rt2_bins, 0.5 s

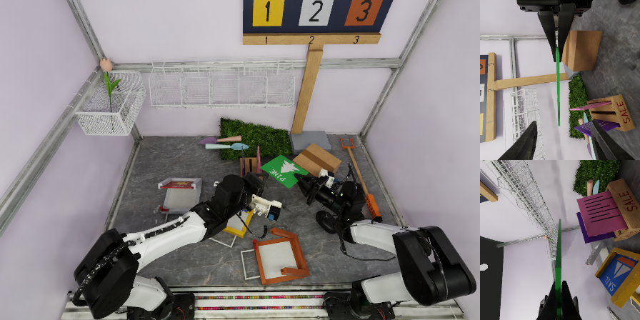R 357 -139 204, 71 70 -2, -19 17 -97, 3. L 317 -15 230, 69 -66 -31, -22 22 -95, 59. Camera -117 64 877, 63 -1 -77, -1 -100 0

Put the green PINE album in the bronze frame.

0 128 128 127 128 128 128 255 132 121 128 126 125 125 88
